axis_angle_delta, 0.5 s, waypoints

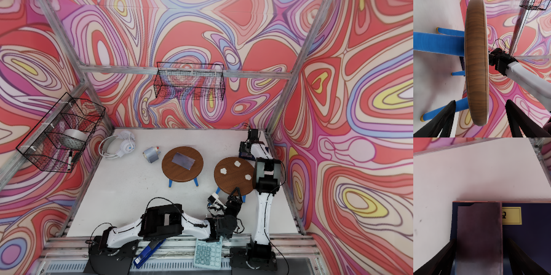R 601 -334 32, 57 -9 -82, -15 -99 0, 72. L 243 -223 127, 96 -26 -1, 0 -3 100, 73. Camera -117 -80 915, 67 2 -74, 7 -100 4

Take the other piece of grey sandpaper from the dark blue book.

right position: 0.1 0.1 -0.3; rotation: 0.11 0.99 0.06 0.7; gripper: 6.2
left position: 0.0 0.0 0.0; gripper: 7.4
